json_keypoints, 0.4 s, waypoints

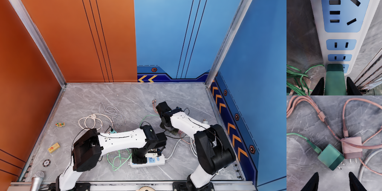R 311 -226 65, 30 -22 -93, -54 -84 2, 51. L 141 -19 59, -2 28 -96, -100 -10 0, 37. Camera -124 -61 875, 65 0 -76, 0 -100 0
{"right": {"points": [275.3, -200.1, 176.9, 330.4, -196.2, 64.6, 292.4, -255.7, 66.1]}, "left": {"points": [143.9, -52.2, 174.4, 112.5, -21.3, 59.2, 169.7, -15.8, 59.4]}}

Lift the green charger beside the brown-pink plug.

{"right": {"points": [269.7, -216.1, 183.5, 328.4, -191.7, 75.8, 311.7, -259.9, 74.2]}, "left": {"points": [142.9, -55.8, 235.8, 113.7, -35.5, 117.6, 171.6, -30.0, 118.5]}}
